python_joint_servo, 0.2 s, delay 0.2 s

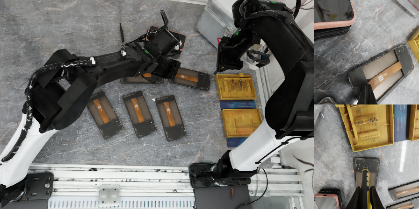R joints -4 106 87 -71 -1 98, 344 -320 113, -1 1 -100, -98 20 1, 14. L joints -48 140 107 -18 17 -25, 370 -182 22, 18 -63 -76, -55 -70 45, 0. Camera -8 10 707, 34 -17 -93, -6 -99 15
right.servo_j([-0.069, 1.848, 1.520, -1.238, -0.016, 1.708])
right.gripper.move(0.014)
left.servo_j([-0.842, 2.448, 1.874, -0.316, 0.291, -0.445])
left.gripper.move(0.000)

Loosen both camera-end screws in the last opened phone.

right.servo_j([-0.062, 1.842, 1.473, -1.171, -0.008, 1.907])
right.gripper.move(0.000)
left.servo_j([-0.842, 2.459, 1.863, -0.343, 0.292, -0.445])
